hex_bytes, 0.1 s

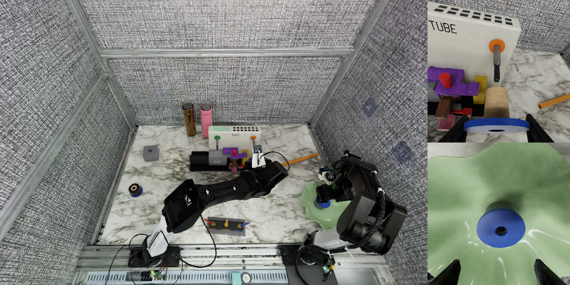R 495 795 317, 2 100 -6, 100 -2 8, 77. L 188 698 462, 9 41 91, 98 -18 -2, 61. Camera 887, 0 78 63, 100 1 0

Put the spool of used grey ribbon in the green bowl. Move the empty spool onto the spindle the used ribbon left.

8048097BE7F7803800277800800800800800800C83
